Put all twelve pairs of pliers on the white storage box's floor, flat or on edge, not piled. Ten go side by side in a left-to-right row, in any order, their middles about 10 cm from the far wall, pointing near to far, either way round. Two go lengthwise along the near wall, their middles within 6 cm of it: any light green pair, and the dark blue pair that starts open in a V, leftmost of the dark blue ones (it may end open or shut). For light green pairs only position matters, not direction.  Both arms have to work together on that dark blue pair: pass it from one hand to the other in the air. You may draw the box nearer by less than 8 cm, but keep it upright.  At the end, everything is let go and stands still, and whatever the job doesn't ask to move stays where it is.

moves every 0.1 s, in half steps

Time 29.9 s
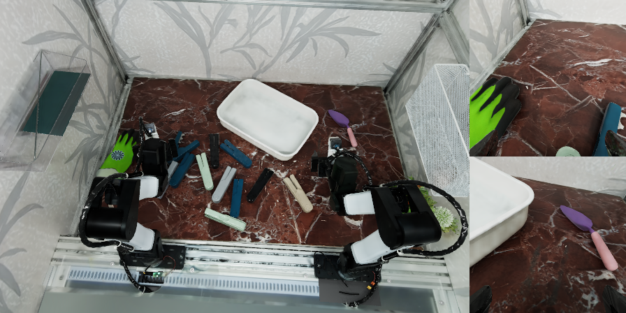C562 R587719377501540592600491503094 L430718382471543585595506530095

R502500494492500498500 L502518472482506497500
R501502488486500499500 L505538444464514496500
R491470484480498497500 L516536393443532487464
R479438485476494499500 L524530352429548482464
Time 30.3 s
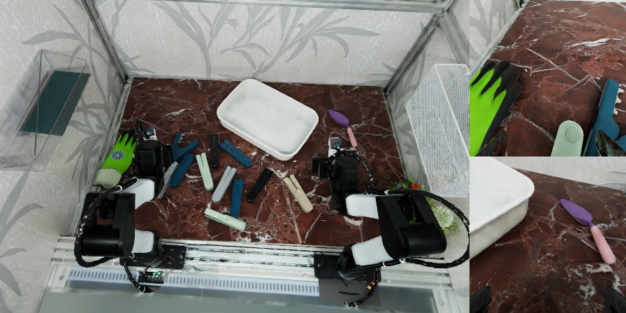C562 R586717375501545589599490504094 L430719374478555580597506523069

R429422492466484500462 L537520326419562480481
R387434490452474503462 L554522315413574481500
R347480482434464500479 L561514328415580487500
R338516473422462494500 L561502338423582492500
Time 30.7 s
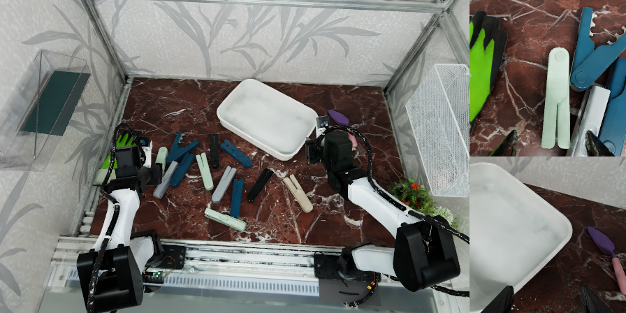C562 R565699378485555582597494522057 L433717352501580560600504494060

R336538465415460489500 L551496377444570497500
R336542461413458483500 L539492410462556500500
R337534457417456478500 L527490448482536501500
R341524456419454474500 L517488475494522500500
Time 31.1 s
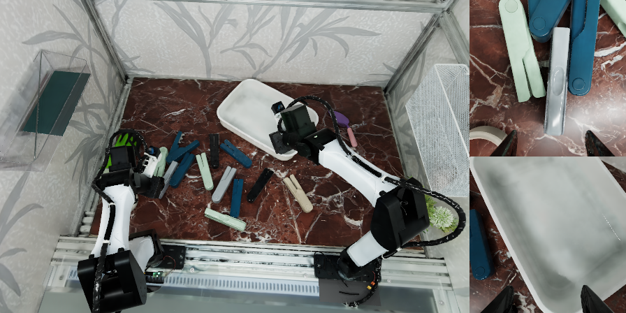C562 R534700379473580553589499546057 L437718339512591540595501470060

R342534458426454470500 L510484491502514498500
R346548460430452468500 L508482500504510498500
R372578465444458471500 L506482502504506498500
R400596469457462474500 L506482504504504498500
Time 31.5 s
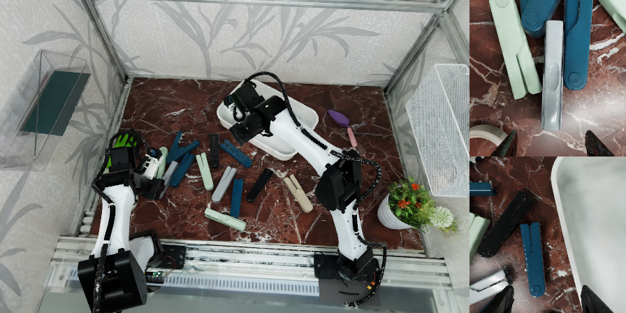C562 R504705380471592526576505565057 L438718338513591539594500467060

R454596468469476480500 L506480504506504498500
R483578477481486487500 L506480504506504498500
R505546478487492491500 L506484504504504498500
R505526482492494494500 L504490502
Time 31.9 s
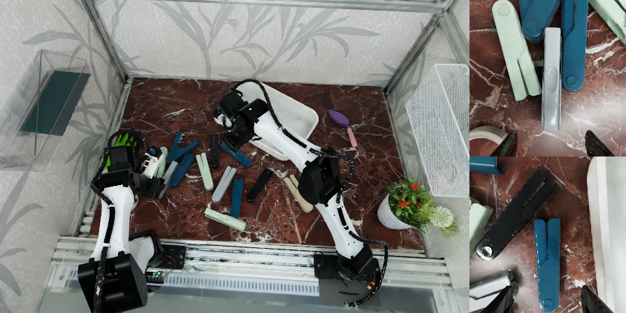C562 R500716378476596516572506569057 L438716339514590541594501465060

R501514488494496496500
R501514488494496496500
R501512488494496498500
R501512488494496498500
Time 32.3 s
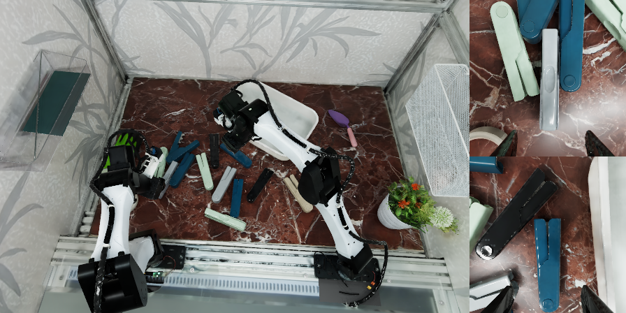C562 R500716378476596515572507570057 L439715339515590541594500465060

R501512488494496496500
R501510490496496496500
R501508490
R502508492
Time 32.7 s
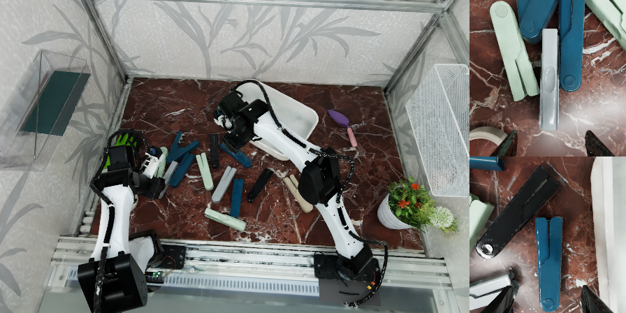C562 R501716377476596514571507570057 L439716339515590540594500465060

R502508492
R500508494
R500506496
R498506498
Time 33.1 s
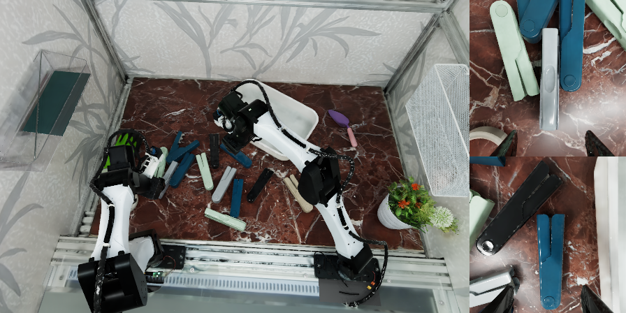C562 R501717376477596513570507571057 L439716339515590540594500465060

R498504500
hold
hold
R498494502
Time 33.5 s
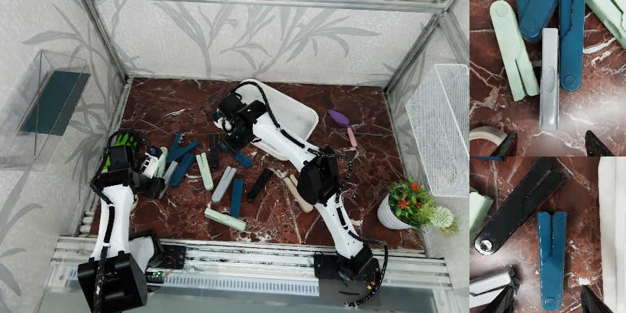C562 R501718376478597512570507571057 L439716339515590540594500465060

R498492502
R498494502
R498494502
R498494502
R498494502
R498494502
R498494502
R498494502
R498494502
R496504508502500506500
R493514514504500508500
R495546514502500508500
R501570512
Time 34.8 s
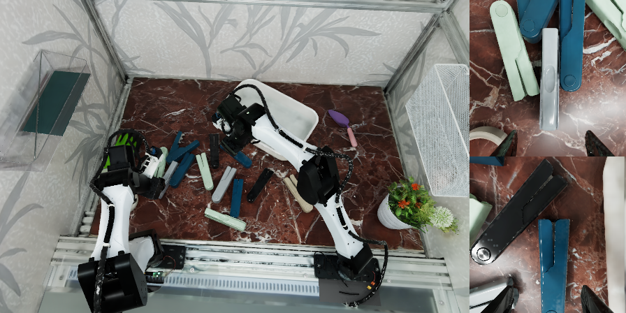C562 R499723377476596513570508571057 L439716339515590540594500465060

R504576508
R502568506502500502500
R500546506
R502532506502500502500
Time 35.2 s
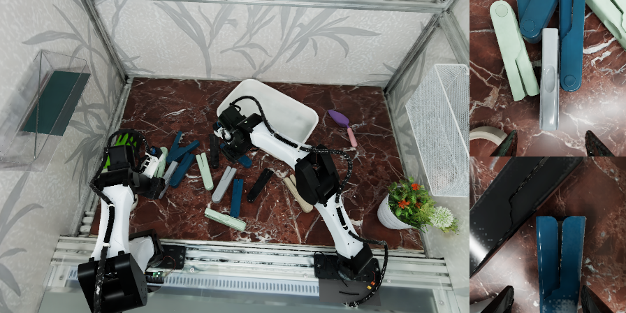C562 R499733376476596512570509571057 L439716339515590540594500465060

R506522504
R510518501
R512516499496500498487
R514514497496500496487
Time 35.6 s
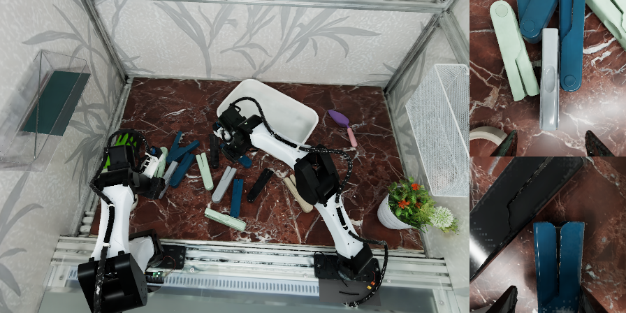C562 R499734377475596513570509571048 L439716339515590540594500465060

R514514497496500496493
R512514495
R512514495
R510514495
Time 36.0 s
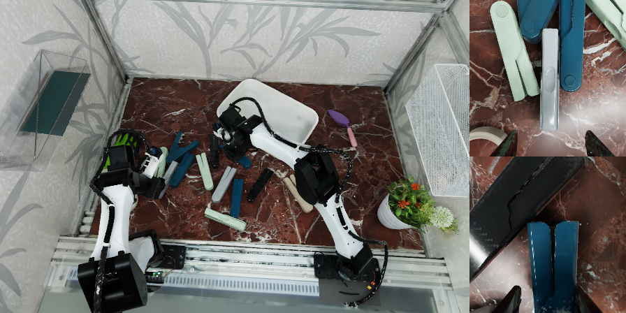C562 R499734377475596513569508572044 L439716339515590540594500465060

R510512495496500498474
R508510498496502498474
R508510498498502498486
R506510496498502498489
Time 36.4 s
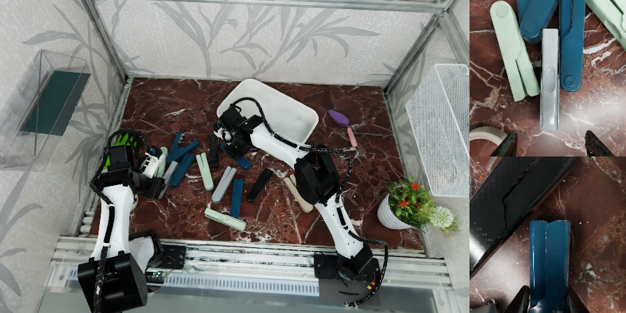C562 R499734377475596512569509572030 L439716339515590540594500465060

R506508496498502498489
R506508496498500498489
R506508496
R506510496
R506508496
R506508496
R506508496
R506508496
R506508496
R506508496
R511492489494500494490
R517474483492500492490
R515426483492500492490
R513384487494500494490
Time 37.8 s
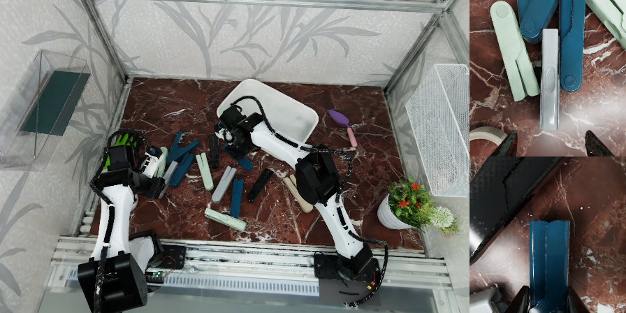C562 R502731374479597508570509571030 L439716339515590540594500465060

R515356509502512502490
R527358521506524506490
R576392536502556508490
R613412552502584508490
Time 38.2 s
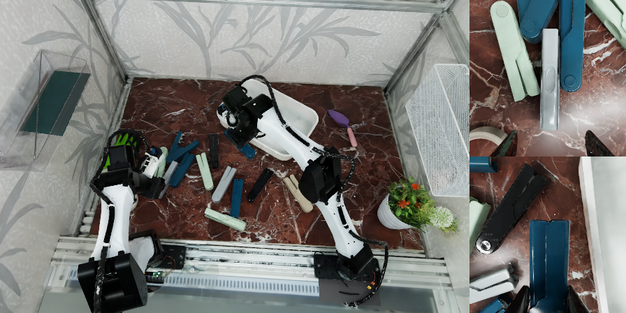C562 R506714379477596513578511562030 L439716339515590540594500465060

R644430564507608510490
R654430572513620511490
R654438572519626513490
R647446580525626513490
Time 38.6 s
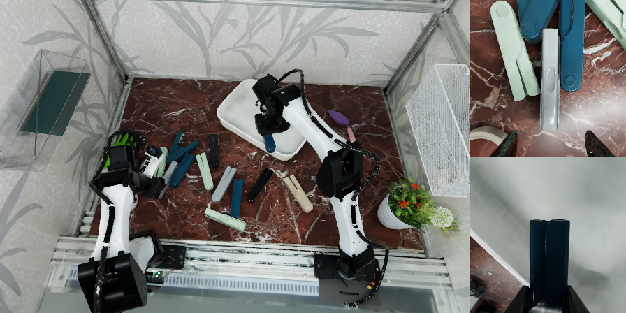C562 R532711389487597521599511509030 L439716339515590540594500465060

R641472581527624511490
R639494581528622508490
R612508566526602505490
R585512556524582503490
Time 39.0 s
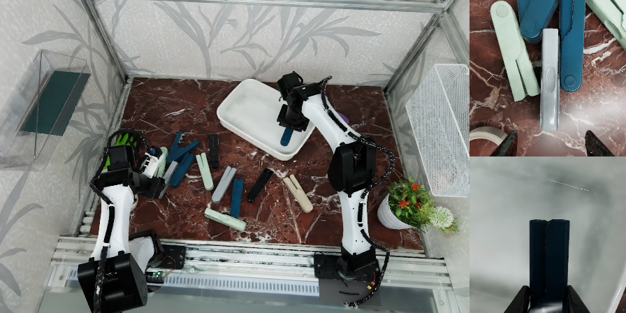C562 R553716398500596527591512460030 L439716339515590540594500465060

R546502540522552501490
R521502527516532499490
R505498518512516499490
R501490518512510497490
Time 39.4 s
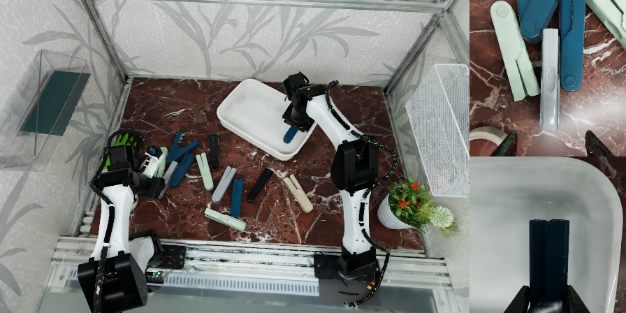C562 R560718401505595531581515443030 L439716339515590540594500465060

R501488516512508497490
R501488514512506497490
R503488514510506495490
R503482514510506495490
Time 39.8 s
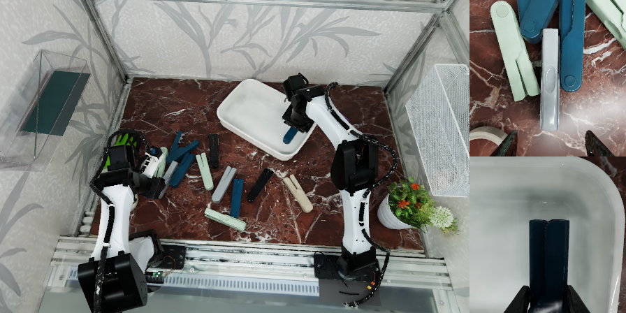C562 R560719401506595531580514442030 L439716339515590540594500465060

R501480516510504497490
R497480514510502499490
R495482512508500500490
R494484508
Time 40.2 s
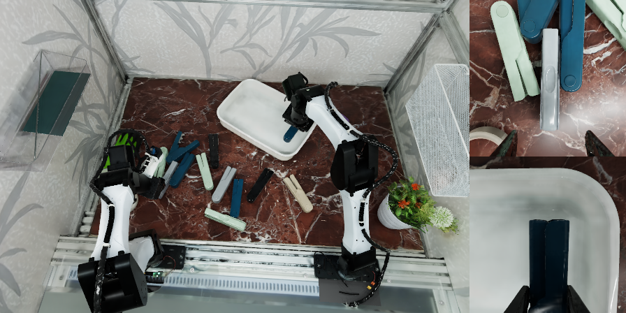C562 R561718403508594534579515441030 L439716339515590540594500465060

R494488504
R498494500
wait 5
R500508498
R500518500498500500490
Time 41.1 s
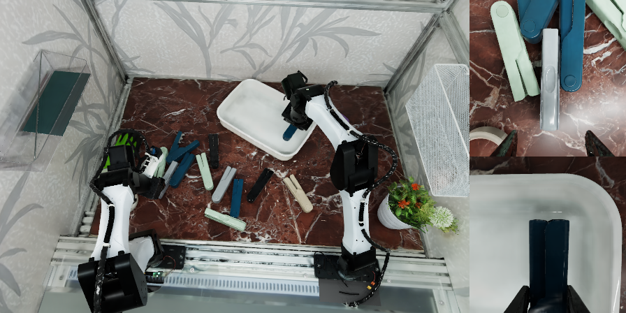C562 R560717403507593535579516441030 L439716339515590540594500465060

R500546500492500498490
R500570500488500497490
R500588500486500495490
R500602498482500495490
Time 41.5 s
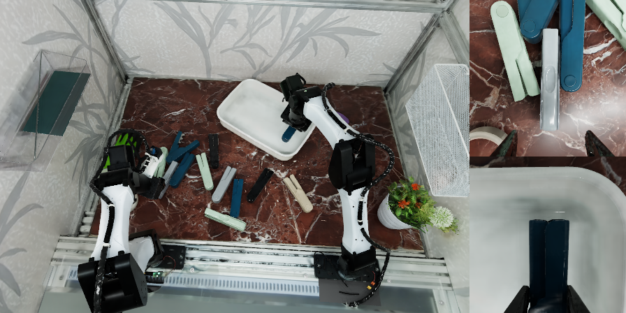C562 R560723404508594534580514441030 L439716339515590540594500465060

R504588496484500495490
R504568494488500497490
R506546494492500496490
R510536491494500498490
